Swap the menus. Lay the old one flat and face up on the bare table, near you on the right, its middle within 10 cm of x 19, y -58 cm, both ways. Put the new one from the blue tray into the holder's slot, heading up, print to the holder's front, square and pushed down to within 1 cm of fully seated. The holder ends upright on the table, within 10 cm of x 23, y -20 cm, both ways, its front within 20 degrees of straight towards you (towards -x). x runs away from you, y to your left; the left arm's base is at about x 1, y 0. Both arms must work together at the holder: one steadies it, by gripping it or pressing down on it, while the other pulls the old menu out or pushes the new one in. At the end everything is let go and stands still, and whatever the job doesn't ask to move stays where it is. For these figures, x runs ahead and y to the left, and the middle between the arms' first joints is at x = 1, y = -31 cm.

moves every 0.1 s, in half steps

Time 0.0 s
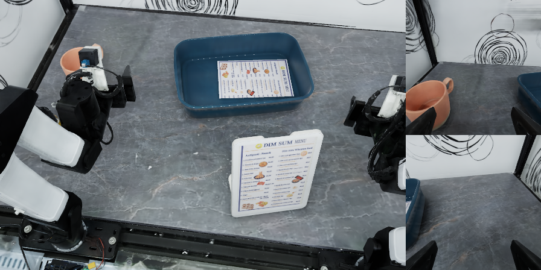C559 R600654369514532594598507483091 L445642383501510600600501499090

R490498497492486497500
R479496494483472494500
R471490492479460493494
R463486494477452491494
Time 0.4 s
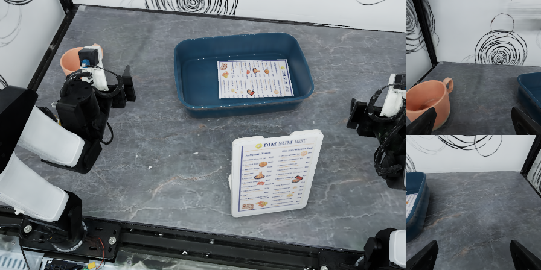C559 R599653368508537593599504490089 L445642383501510600600501499090

R454498486473446491493
R449510476467444492500
R448512468467444494495
R445508464469442494500
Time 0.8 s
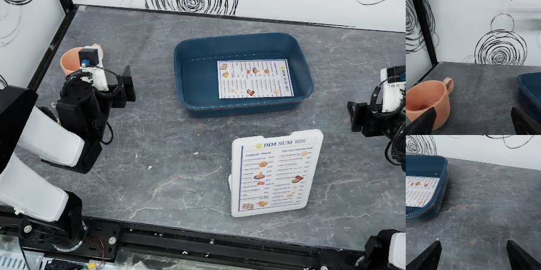C559 R594652366487549586599499516080 L445642383501510600600501499090

R446506456469442496495
R446504450471442497500
R445500444473442497495
R444498440474440499500
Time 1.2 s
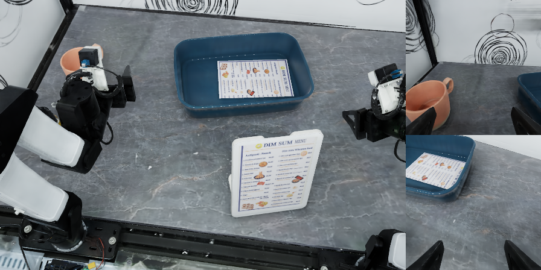C559 R589652362471560575593500537075 L445642383501510600600501499090

R446494436474440501494
R447494432474440503500
R449498426474440505494
R448500418473440507500
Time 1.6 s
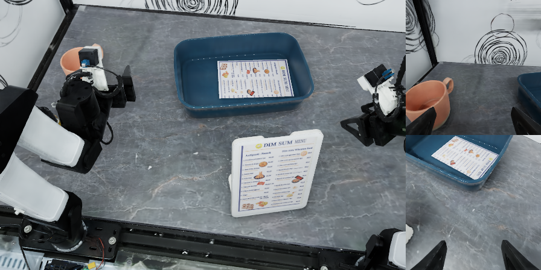C559 R583651354453569555578503563067 L445642383501510600600501499090

R449494416473440509495
R449488416475440511500
R451482413475442513494
R451478409475442513500
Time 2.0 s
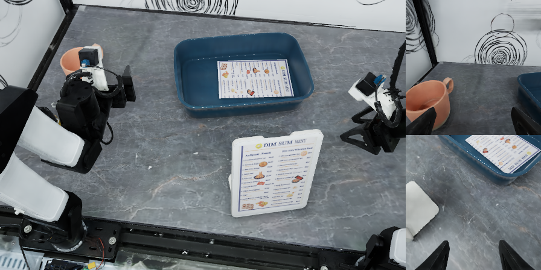C559 R579650347443574536561508579062 L445642383501510600600501499090

R450474407474442515495
R448472406474442517500
R450470407474446517495
R453470411474452515500
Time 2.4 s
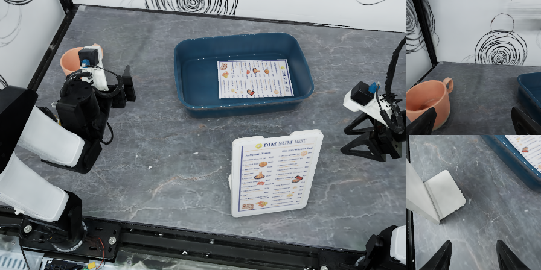C559 R575648337434574513538517591056 L445642383501510600600501499090

R460470420475458513500
R465472432477466513500
R473476441479472511500
R476476449481478510500
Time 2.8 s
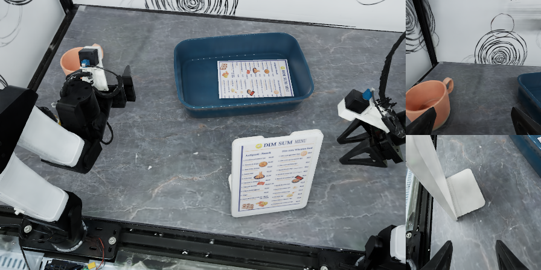C559 R570646329431572496519524595054 L445642383501510600600501499090

R478478454481482508500
R479476456481484508500
R481478458481484508500
R481478458481486508500
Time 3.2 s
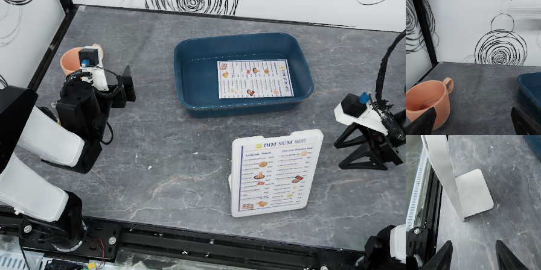C559 R568645327431571490512526596054 L445642383501510600600501499090

R483478464481488506500
R486478467483492506500
R489480473485496506500
R491482475485498506500
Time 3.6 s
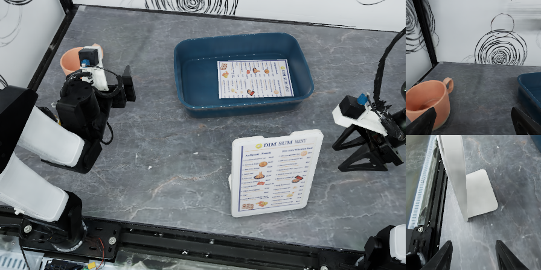C559 R568645325431571486508527596054 L445642383501510600600501499090

R491482475485498506500
R491482475485498506500
R491484479487498506500
R494486483489498505500
